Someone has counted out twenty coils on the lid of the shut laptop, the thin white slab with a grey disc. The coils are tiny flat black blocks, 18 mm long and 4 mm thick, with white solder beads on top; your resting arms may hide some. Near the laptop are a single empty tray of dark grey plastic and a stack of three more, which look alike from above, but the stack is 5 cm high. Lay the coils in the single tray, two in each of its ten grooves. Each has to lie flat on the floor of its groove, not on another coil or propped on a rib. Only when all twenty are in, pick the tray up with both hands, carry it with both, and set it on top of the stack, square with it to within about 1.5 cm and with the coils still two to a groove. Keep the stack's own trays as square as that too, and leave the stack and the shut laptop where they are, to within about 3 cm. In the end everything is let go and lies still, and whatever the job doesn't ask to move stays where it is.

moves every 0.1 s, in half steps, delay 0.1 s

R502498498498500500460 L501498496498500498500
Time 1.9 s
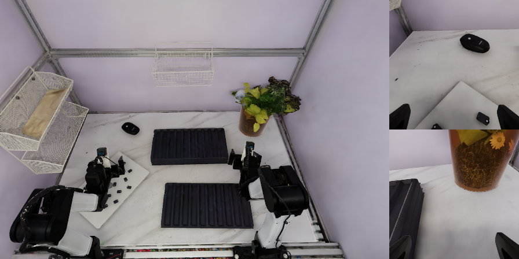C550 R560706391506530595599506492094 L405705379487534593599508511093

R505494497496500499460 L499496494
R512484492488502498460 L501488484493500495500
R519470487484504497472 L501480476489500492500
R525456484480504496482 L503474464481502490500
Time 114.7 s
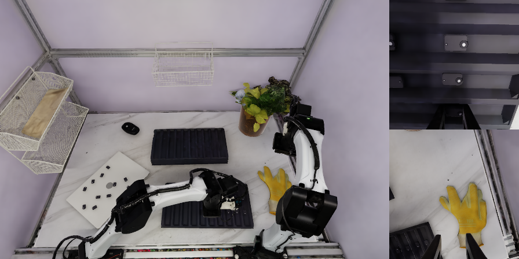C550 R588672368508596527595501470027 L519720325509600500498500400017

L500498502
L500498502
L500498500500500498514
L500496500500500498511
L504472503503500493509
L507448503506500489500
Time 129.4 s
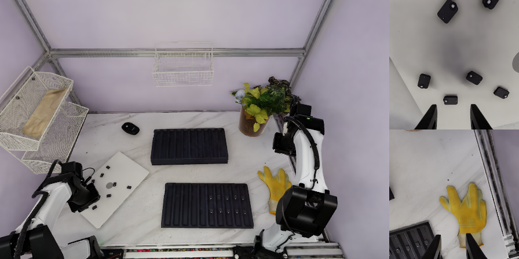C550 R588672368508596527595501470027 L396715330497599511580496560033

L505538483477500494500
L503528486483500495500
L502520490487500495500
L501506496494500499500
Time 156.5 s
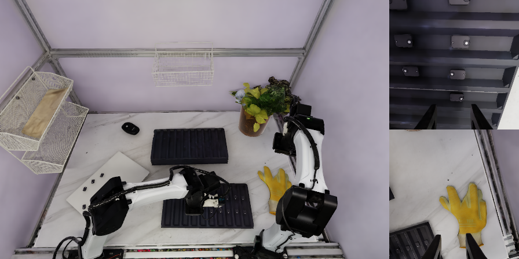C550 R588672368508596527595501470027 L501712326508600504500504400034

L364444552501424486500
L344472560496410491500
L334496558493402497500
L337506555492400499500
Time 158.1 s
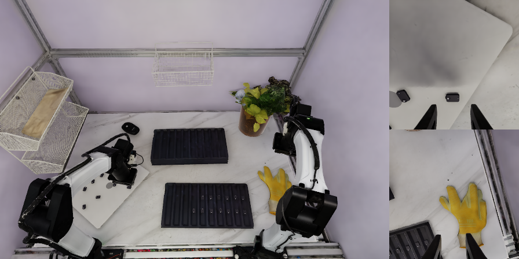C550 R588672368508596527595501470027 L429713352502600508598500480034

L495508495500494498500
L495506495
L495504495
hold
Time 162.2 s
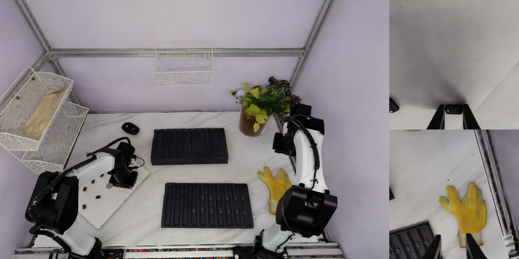C550 R588672368508596527595501470027 L428719350500600501599500483017

L530428514526514493493
L569430501522538494490
L604438487513558496490
L639454475508580500490
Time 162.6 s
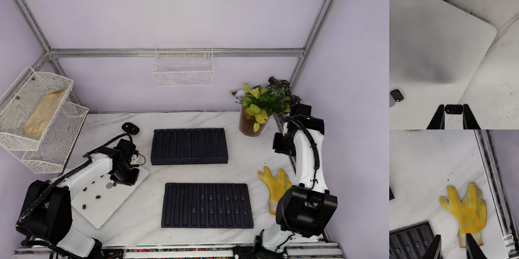C550 R588672368508596527595501470027 L434711352504599510596499474017

L652464470506590501490
L659486469505596505490
L659500469505598507490
L658512471505600507490
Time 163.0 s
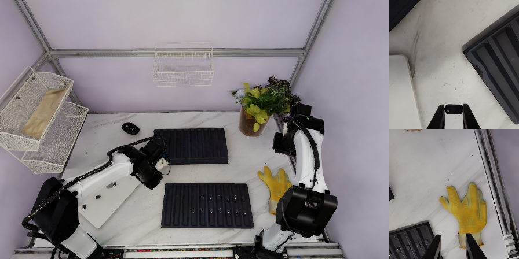C550 R588672368508596527595501470027 L461705347509599511574501433017

L658516473505600507490
L647524477505596507490
L633530476502590509490
L597532480500574510490
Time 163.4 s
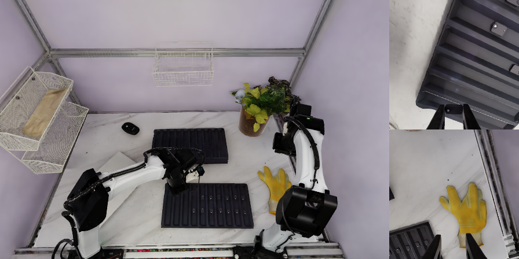C550 R588672368508596527595501470027 L488709343510599507532504405017

L572532483498560512490
L537526487498542510490
L518520489499528508490
L504510491499518506490
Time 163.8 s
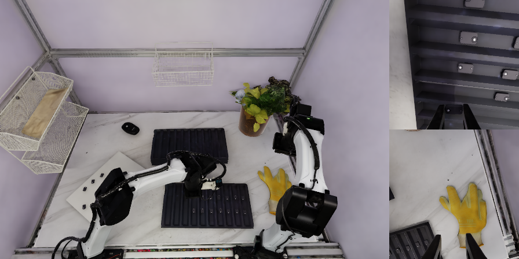C550 R588672368508596527595501470027 L500714341507600504505504400017

L503504496499512504490
L502502498500508502490
L502504498500506500490
L501504496
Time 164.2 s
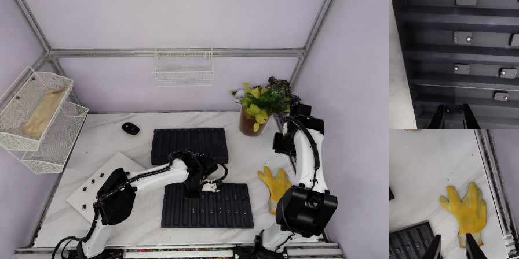C550 R588672368508596527595501470027 L501714341506600503500503400017

L501504496
L501504496
L501504496
L501504496
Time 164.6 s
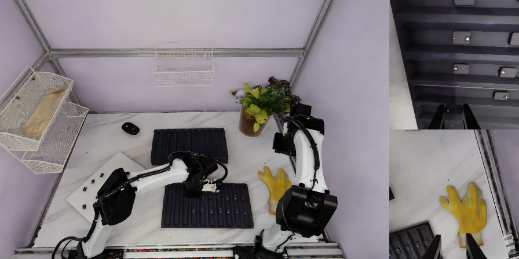C550 R588672368508596527595501470027 L501714341506600503499504400017

L500504498
L500504498
L498504500
hold
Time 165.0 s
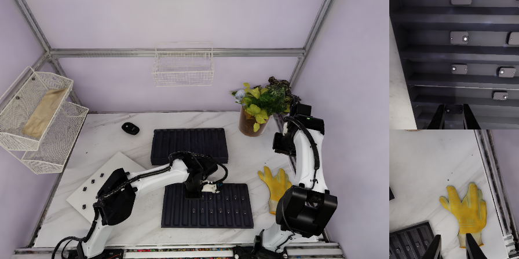C550 R588672368508596527595501470027 L500714340505600503498503400017

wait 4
L504500499
L508502500
L506506499500500502490
L506510499
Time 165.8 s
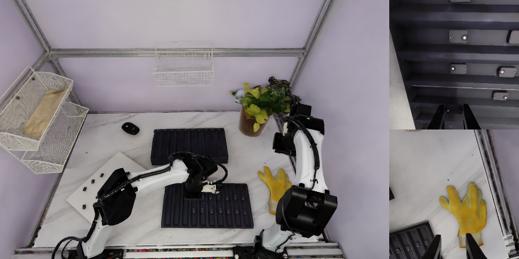C550 R588672368508596527595501470027 L500715340505600503498503400017

L506512499497500504490
L506512501
L506512503500500502490
L507508503500500502490
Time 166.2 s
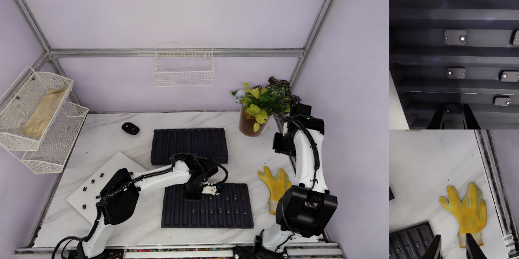C550 R588672368508596527595501470027 L500718340503600502498502400017

L507506503
L507508503500500502490
L507506503
L507504503
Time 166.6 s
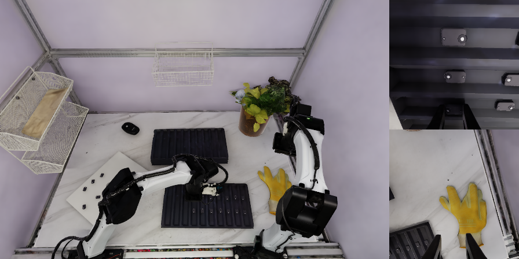C550 R588672368508596527595501470027 L500720339501600501498501400017

L507500503
L507498503
L507498503
L506498501
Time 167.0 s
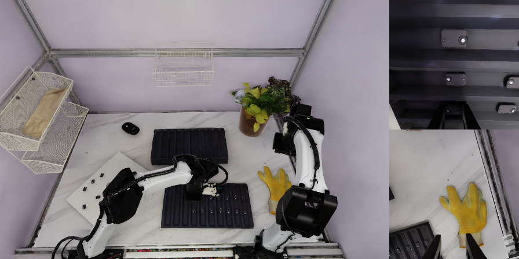C550 R588672368508596527595501470027 L500720339501600501497501400017

L506498501
L506498503
L506498503
L503498505
L502496502
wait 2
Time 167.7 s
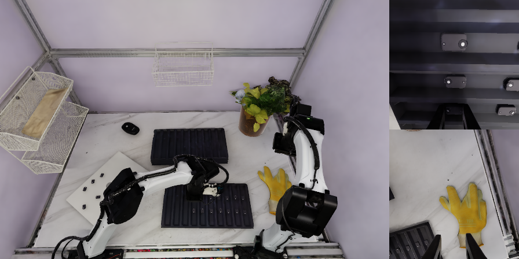C550 R588672368508596527595501470027 L501720340501600501497501400017

L500498502500498502514
L498498500500498502511
L502476502503498496508
L502456502503498493500
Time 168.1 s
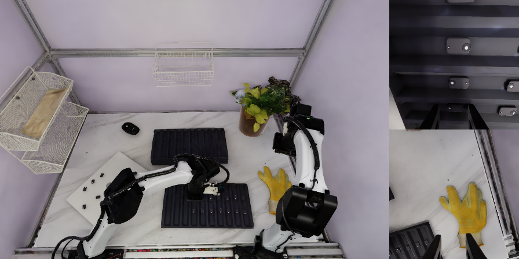C550 R588672368508596527595501470027 L502720340502600502497502400028

L495428503509498485507
L491400504512498478507
L463388503515496474500
L435398500515492476500
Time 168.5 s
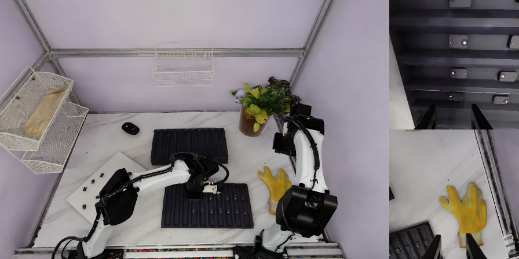C550 R588672368508596527595501470027 L501713340507600505498505400034

L395432494511490484500
L372458496508488491500
L354478495505488497500
L347486493504488499500
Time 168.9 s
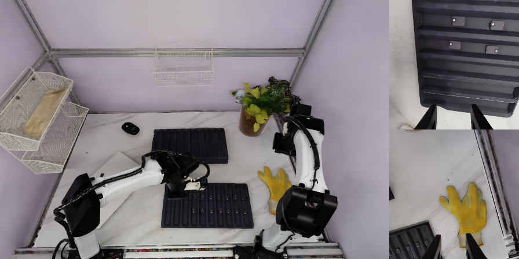C550 R588672368508596527595501470027 L483703338511599508505508400034

L339492490502488502500
L336496487499490504500
L334502485501490504500
L330510482501492506500
